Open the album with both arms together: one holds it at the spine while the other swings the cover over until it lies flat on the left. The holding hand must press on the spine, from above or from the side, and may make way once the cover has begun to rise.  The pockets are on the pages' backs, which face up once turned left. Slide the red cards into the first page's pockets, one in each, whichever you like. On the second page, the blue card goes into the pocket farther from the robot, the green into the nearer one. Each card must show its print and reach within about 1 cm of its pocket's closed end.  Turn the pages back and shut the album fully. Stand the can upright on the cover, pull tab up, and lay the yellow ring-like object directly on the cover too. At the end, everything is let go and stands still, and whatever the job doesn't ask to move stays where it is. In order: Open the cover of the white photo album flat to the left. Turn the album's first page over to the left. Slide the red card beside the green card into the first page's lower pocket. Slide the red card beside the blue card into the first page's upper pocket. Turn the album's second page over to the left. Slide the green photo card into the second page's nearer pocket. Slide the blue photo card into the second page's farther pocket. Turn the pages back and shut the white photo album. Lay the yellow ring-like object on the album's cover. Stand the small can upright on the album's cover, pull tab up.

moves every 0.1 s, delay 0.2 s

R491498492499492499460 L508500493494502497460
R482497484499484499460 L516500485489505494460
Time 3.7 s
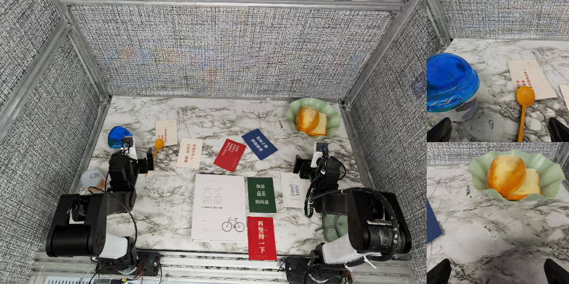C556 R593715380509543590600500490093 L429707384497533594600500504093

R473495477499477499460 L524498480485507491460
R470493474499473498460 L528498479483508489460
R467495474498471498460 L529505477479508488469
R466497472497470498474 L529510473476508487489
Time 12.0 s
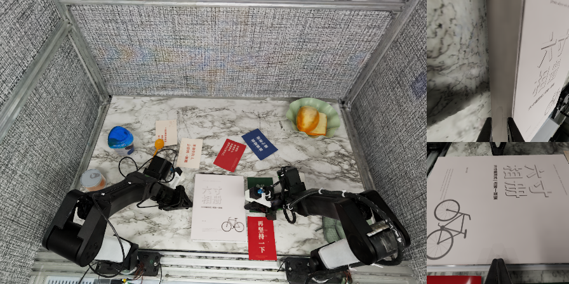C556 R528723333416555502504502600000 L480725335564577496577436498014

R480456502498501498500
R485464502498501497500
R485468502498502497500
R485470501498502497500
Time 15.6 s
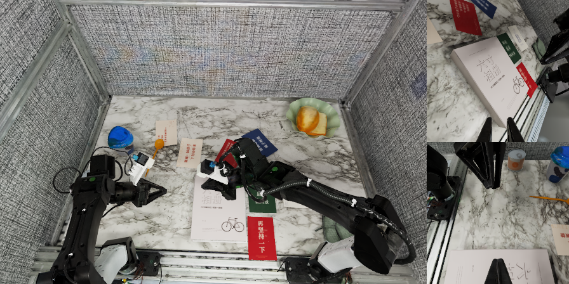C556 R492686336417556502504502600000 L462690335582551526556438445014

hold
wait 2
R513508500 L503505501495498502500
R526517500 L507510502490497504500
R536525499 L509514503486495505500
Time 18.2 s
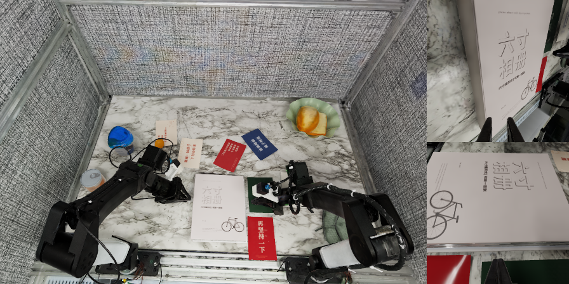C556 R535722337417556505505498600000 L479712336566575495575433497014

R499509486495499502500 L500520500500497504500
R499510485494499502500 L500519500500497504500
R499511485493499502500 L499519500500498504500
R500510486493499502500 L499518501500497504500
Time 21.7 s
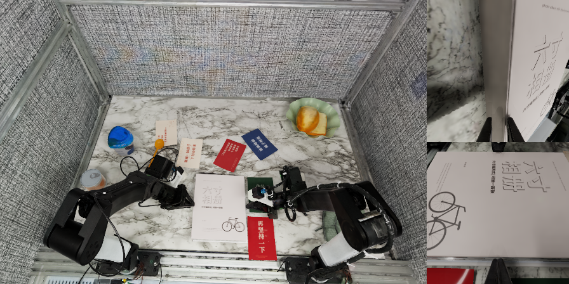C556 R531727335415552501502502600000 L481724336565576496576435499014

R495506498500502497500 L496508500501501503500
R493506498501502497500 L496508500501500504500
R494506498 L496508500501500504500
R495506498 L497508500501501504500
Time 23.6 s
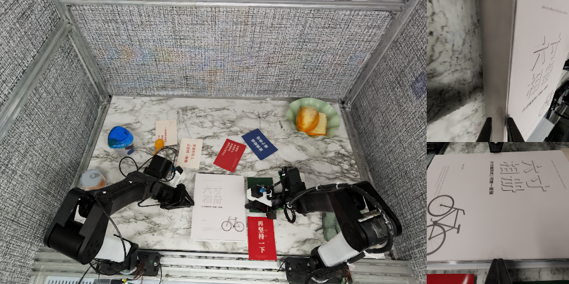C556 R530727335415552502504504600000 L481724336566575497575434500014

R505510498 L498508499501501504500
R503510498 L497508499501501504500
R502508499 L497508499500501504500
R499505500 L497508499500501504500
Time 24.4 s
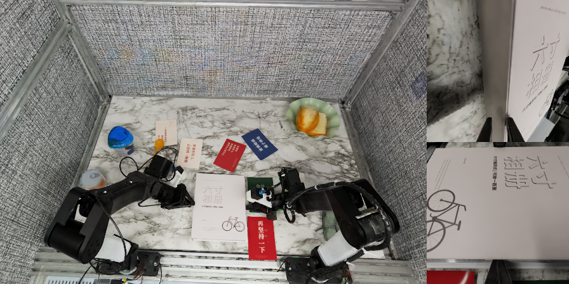C556 R530729334415553500503503600000 L482724337567574497574433499014

R497502501 L496507498499500504500
R499502501 L496507498499500504500
R499502501 L496507498499500504500
R499502501 L496507498499500504500
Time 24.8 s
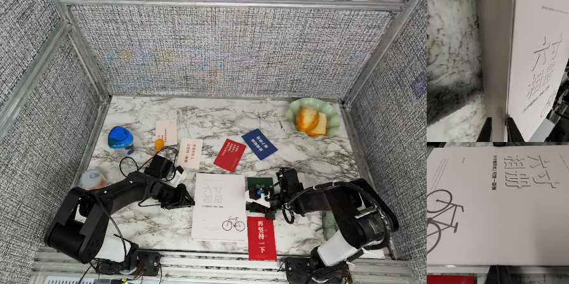C556 R529730334416554500503504600000 L482724337567574497574433499014

R499502501 L496507498499500504500
L496507498499500504500
L496507498499500504500
L496507498499500504500
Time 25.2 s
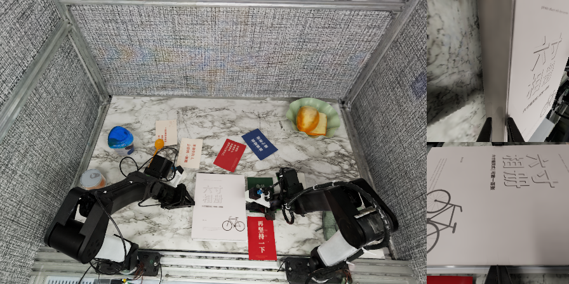C556 R529730335416554501504503600000 L482724337567574497574433499014

L496507498499500504500
L496507498499500504500
L496507498499500504500
L496507498499500504500
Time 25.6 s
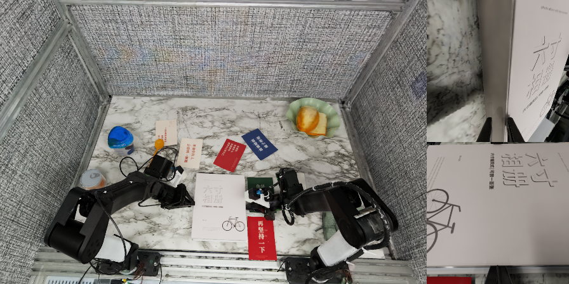C556 R529730335416555502505503600000 L482724337567574497574433499014

R500496499 L496507498499500504500
R501493500 L496507498499500504500
R501488500 L496507498499500504500
R501482500 L496507498499500504500
R499474500 L496507498499500504500
R496468501 L496507498499500504500
R491462501 L496507498499500504500
R485456501 L496507497499500504500
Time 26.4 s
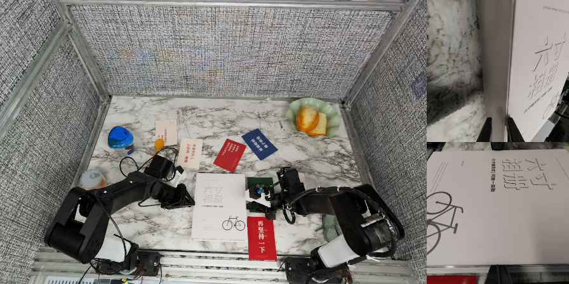C556 R529726334417555503505503600000 L482724337567574497574433499014

R478450502500499501500 L496507498499500504500
R472444502501498503500 L496507498499500504500
R471447502502497505500 L497507498500500504500
R467446502503496507500 L499507498500501504500
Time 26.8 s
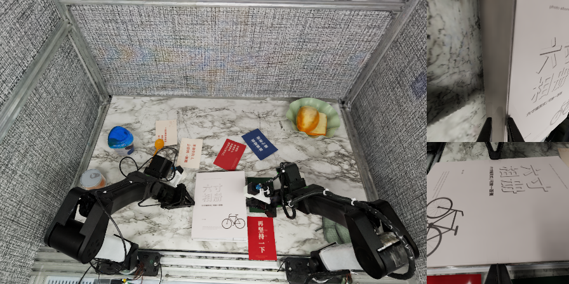C556 R529719334421561504509505600000 L481724337567574497574433500014

R464446502504495508500 L501507498500502503500
R460445503505495508500 L494493498508504499500
R458446502505495509500 L488478499516507496500
R461453502504497507500 L484467497521509494500
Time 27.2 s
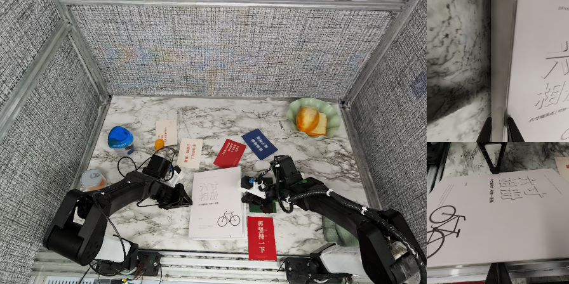C556 R521708335422563503508506599000 L479725337564577499577436501014

R470464503501500503500 L482455498524510492500
R483478506 L488463498518508492500
R484482508500504499500 L490463494517510492500
R482484507499504498500 L490461493517511491500
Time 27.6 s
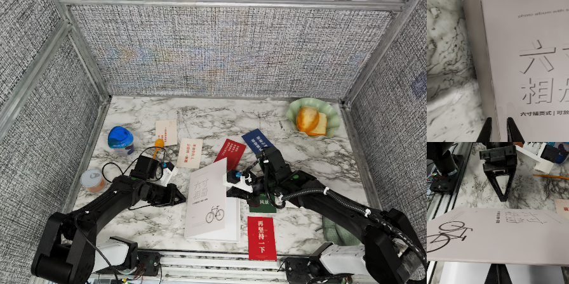C556 R510696334418557500501502600000 L473717338567573511574435484014

R485486507500504498500 L493464494515509492500
R484486508500504499500 L494458497518509491500
R485489508500505499500 L496457497518510491500
R483488508500504499500 L495455499519509490500
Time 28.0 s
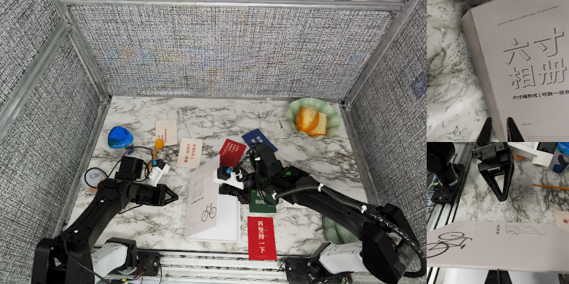C556 R503692334417556499501502600000 L468710337571568517570434472014

R488488509501504500500 L498463499515508492500
R490488510502504501500 L501466497513508493500
R492489510502504500500 L501468497512507493500
R490489510502504500500 L499467499513506493500
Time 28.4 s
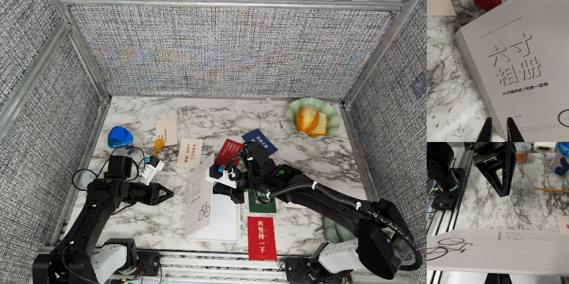C556 R498690334418557499502504600000 L466703337576562520564435459014

R491488510503504501500 L499468499513505493500
R493489510503504501500 L501470499512505493500
R493490510503503501500 L501471499511505493500
R493489510503503501500 L501471500511504494500
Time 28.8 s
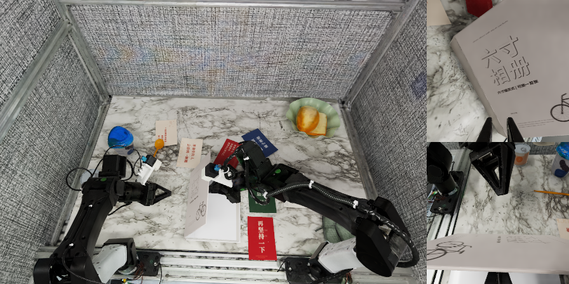C556 R495690334418557499502504600000 L464699337578558522561436453014

R492489510503503501500 L501471500511504494500
R494489510503503501500 L502474500509504494500
R496490510502503501500 L503476500508503495500
R498491510502503501500 L503479500507502495500
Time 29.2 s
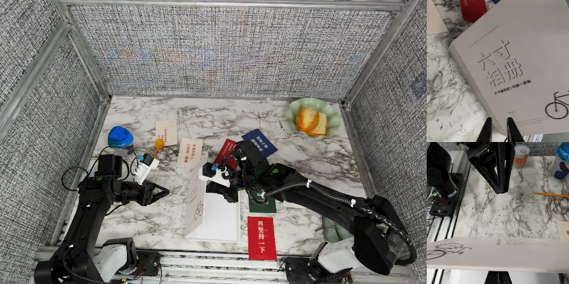C556 R493689334418557499502504600000 L463696336579556523559437449014

R499491509503503500500 L503480500506502495500
R500491509503503500500 L503481500506502495500
R500491509503503500500 L503481501506501495500
R501494507502502500500 L503484501505501496500
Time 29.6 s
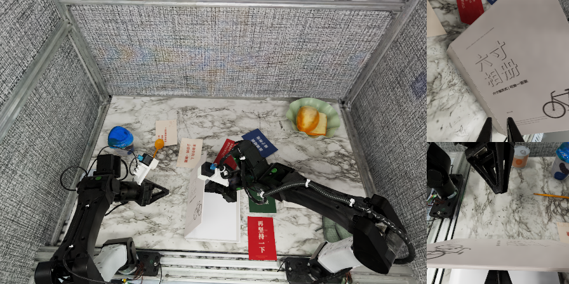C556 R493688335417556500503504600000 L463695336581554523557437447014

R502498505 L502489500503501497500
R503501503 L501494500
R502501501
R502501501
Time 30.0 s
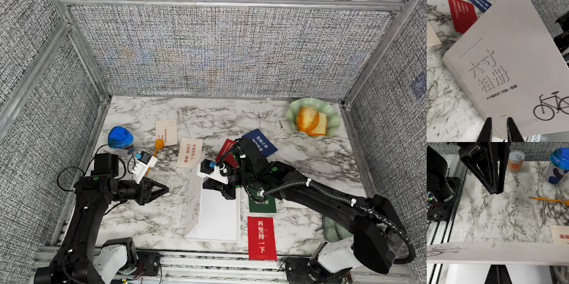C556 R492686336417556502504502600000 L464691336583550525555438444014

hold
L500502501
hold
hold
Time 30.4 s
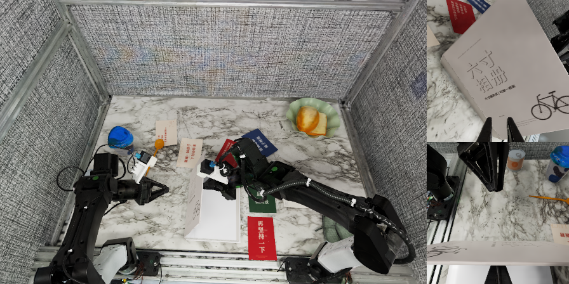C556 R492687336418557502504502600000 L464690336583550525554437444014

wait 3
R484500500 L499501501500499501536
R469500500500500502500 L499501501500499501536
R472501501 L499501500500499501518
R466502498
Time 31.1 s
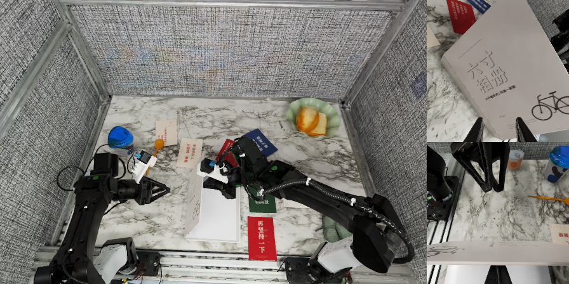C556 R491687337418557502504502600000 L464690337583550525554437444040

R462501500500502504500
R466498501500502504500
R464502500500502505500
R462504501500502505500
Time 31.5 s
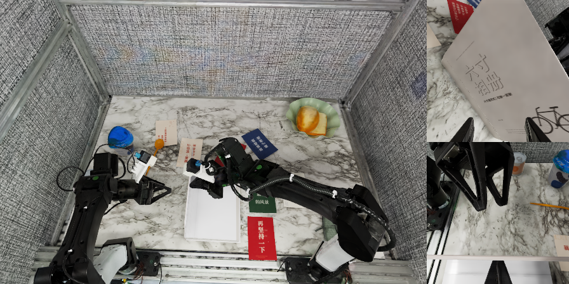C556 R481688337417556501503502600000 L464690337583550525555438444049

R467501500501501505500
R494500499500501500500 L490508500502504503500
R521497499500502496500 L481515501505507506500
R535495499500502493500 L474519500507510508500
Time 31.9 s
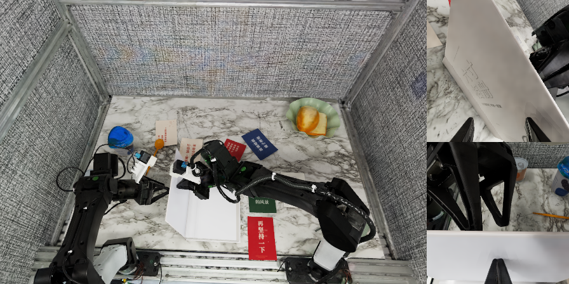C556 R472691338417555501503502600000 L463691337582551526555439443049

R546499498501501490500 L475520498509514510500
R551507497501500488500 L476518496511517511500
R551518493499499485500 L478516495513517511500
R551527492498499484500 L480518495512517511500
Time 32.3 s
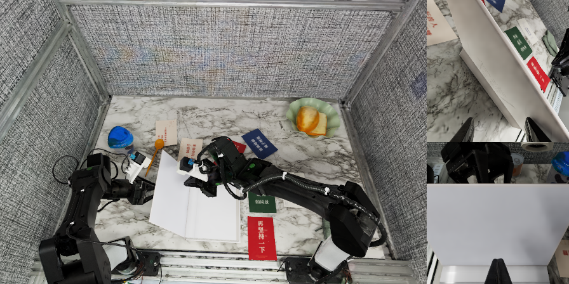C556 R480688339419558504505501600000 L455698339580555523556444439049

R550529491498499484500 L482519495511517511500
R550530491498499484500 L484519496510517511500
R549529492499498485500 L484520497509517510500
R549529492499498485500 L485522497508516509500
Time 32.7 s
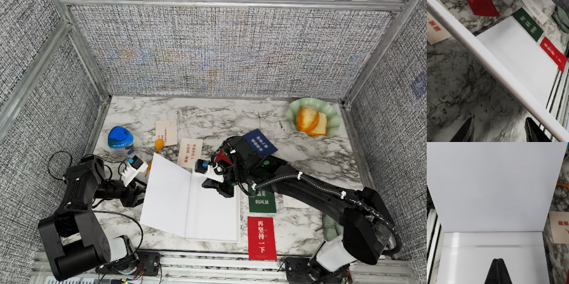C556 R496693339429570503506502600000 L447705339576562519552459425049

R548529491499498485500 L485523498508516509500
R548529491499498485500 L486524499509515509500
R548528491499498485500 L487525499508515509500
R548528491499498486500 L488526499507515508500
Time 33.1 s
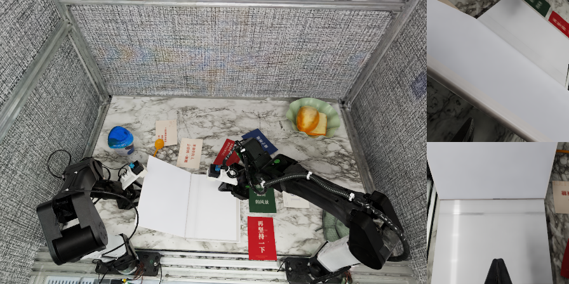C556 R509700339438578503506501600000 L443712339572568513544469416049

R548528490499498485500 L489525497506514507500
R549528490499498485500 L489524496505514507500
R548527490499498485500 L489521495505513507500
R545532490499498486500 L489517494504514509500
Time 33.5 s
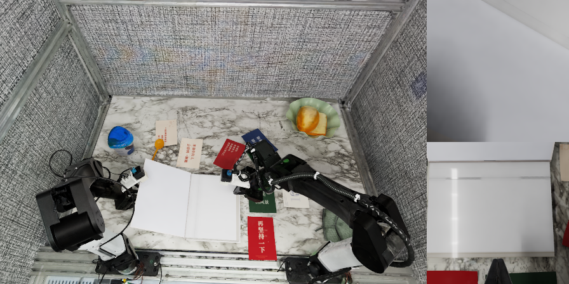C556 R522707339448586503506501600000 L438720341568573511536480409049

R542536489498498486500 L489513494503515510500
R534533488498498488500 L491509493502513509500
R521536490498498492500 L492503494501514511500
R510539491498498495500 L492497495500514513500
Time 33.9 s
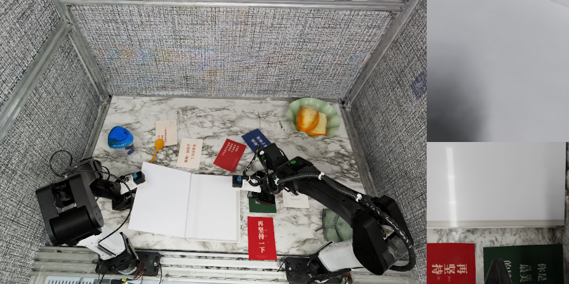C556 R534715338459591502506501600000 L434724341560579508526490404049

R504535493498498497500 L495495496500512511500
R500531494 L495491495500513512500
R496526496 L495489493499514514500
R497520495 L498491492498512510500
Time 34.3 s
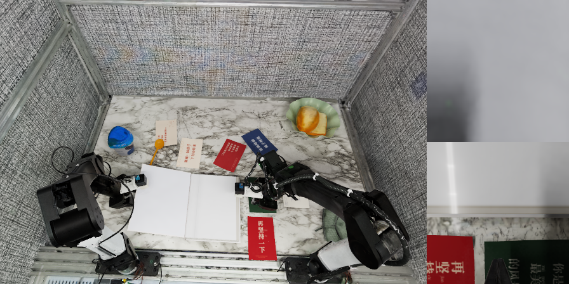C556 R536723337462592500505502600000 L431724342551586505518496402049

R499516492 L497490492498512512500
R501510491 L495490490497513514500
R503509490 L499495490497512512500
R504510488497500498500 L501500491497510509500
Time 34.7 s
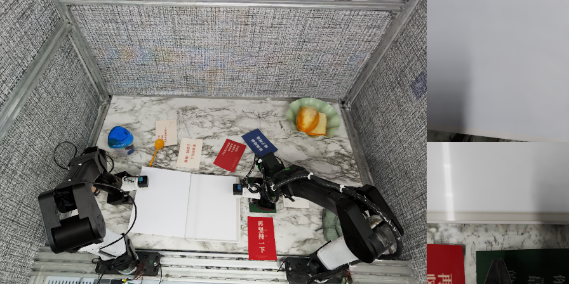C556 R534727339461592502505500600000 L429722343539592503507501400049

R504510488497500497500 L502504490496506505500
R504508489497500498500 L503507490496504502500
R502504494 L504509491496503501500
R501502497 L506510491496502500500
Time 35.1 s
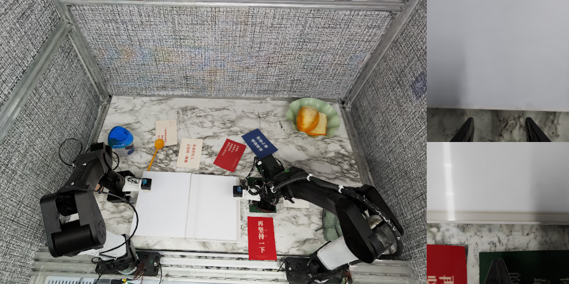C556 R535729337462593501504501600000 L429722343529596501498502400049

L507511492496502499500
L506510491496501499500
L505508491496501499500
L504506491496500499500
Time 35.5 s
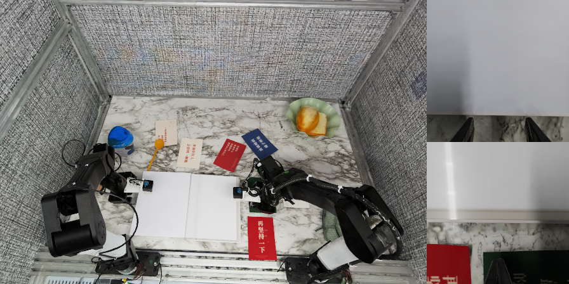C556 R535729336463593500505502600000 L430723343528596502496503400049

L505505491495500498500
L505504490495500498500
L505504490495500498500
L505504490495500498500
